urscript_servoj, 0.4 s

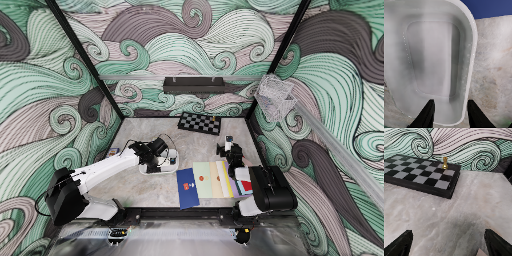R joints 3 90 21 48 -1 -3, 391 -281 104, 94 7 -34, 8 -100 4, 91. L joints -39 87 63 -60 -6 45, 230 139 111, 16 0 -99, -98 -11 -16, 43. Camera -59 -63 801, 65 0 -76, 0 -100 0
servoj([0.0504, 1.5781, 0.3728, 0.8456, -0.0129, -0.0481]) # right
rq_move(0) # right
servoj([-0.6722, 1.5150, 1.1031, -1.0398, -0.0979, 0.7820]) # left
rq_move(134) # left

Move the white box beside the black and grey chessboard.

servoj([-0.6855, 1.5199, 1.1107, -1.0807, -0.0793, 0.8054]) # left
rq_move(137) # left
